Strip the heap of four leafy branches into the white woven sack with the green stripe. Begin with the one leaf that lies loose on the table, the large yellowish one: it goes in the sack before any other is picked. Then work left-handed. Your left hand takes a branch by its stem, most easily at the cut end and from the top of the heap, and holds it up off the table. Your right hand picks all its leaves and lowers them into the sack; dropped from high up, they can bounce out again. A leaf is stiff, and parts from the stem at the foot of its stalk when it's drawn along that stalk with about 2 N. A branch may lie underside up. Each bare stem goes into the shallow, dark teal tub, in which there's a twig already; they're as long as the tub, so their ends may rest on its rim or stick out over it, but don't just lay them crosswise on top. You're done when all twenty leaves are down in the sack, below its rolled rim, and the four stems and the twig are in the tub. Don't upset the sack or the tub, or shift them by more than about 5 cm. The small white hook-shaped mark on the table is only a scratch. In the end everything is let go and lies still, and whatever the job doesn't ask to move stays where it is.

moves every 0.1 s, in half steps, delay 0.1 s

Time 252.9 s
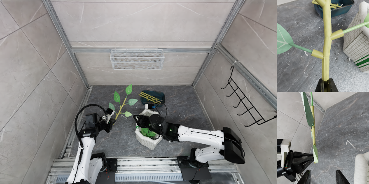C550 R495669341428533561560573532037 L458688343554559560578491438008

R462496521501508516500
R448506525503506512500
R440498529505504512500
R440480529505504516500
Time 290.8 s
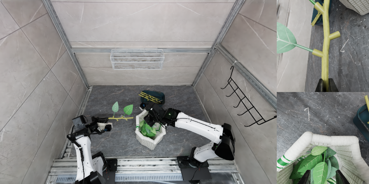C550 R513681346461581544569494572037 L447681343554546570507581441008

R469458495471482513500
R470454497469482515500
R467450493467480517500
R469458495471482515500
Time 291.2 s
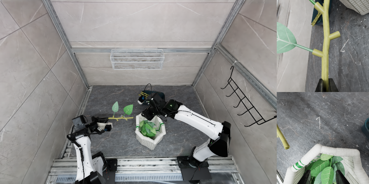C550 R507669349448580530563511577037 L447681344554546570507581441008

R467452495471480517500
R465452493467478517500
R469460493471480515500
R471466493471480515500
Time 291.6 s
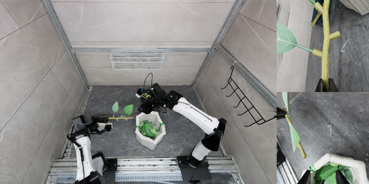C550 R502659353437576518555526579037 L447681344554546570507581441008

R473474488471480513500
R469474493473482514500
R477482492475486512500
R481490490477486508500
